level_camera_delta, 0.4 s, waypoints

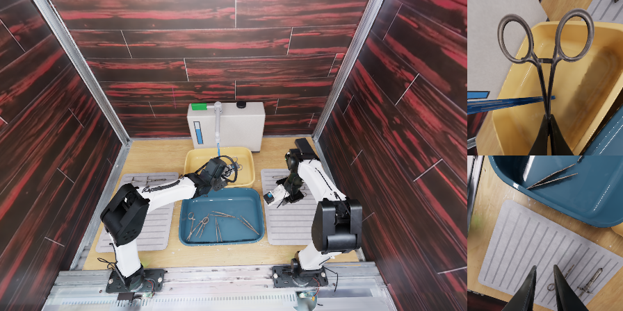R 199 766 384, -18 98 -10, -44 1 90, 24. L -61 774 524, 22 68 70, 51 53 -67, 5. Camera 894, 0 77 63, 100 0 0

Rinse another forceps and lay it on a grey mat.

R495496490498497502501 L505482536522499492495
